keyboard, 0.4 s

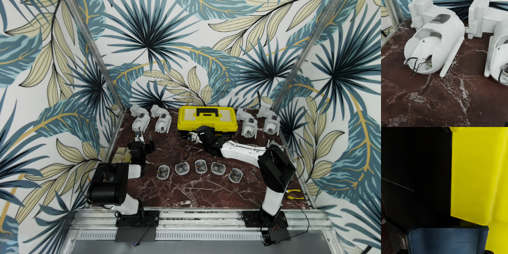R 101 744 547, 3 53 85, 3 -85 53, 57. L -282 788 514, -18 36 91, 98 3 18, 90. Camera 884, 0 79 62, 100 0 0

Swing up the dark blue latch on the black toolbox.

R> r4 z15
